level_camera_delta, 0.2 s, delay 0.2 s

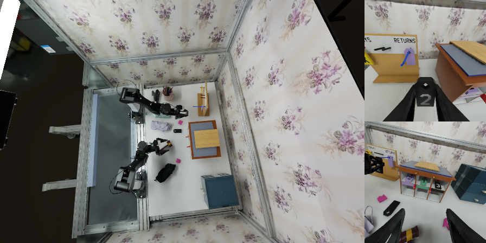R -122 1118 124, 98 8 18, 19 -19 -96, 73. L 31 1113 382, 98 21 -4, -3 -5 -100, 33. Camera 1279, 0 96 27, 100 0 0

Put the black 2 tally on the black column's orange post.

R514501522501502497499 L484498455495496530488
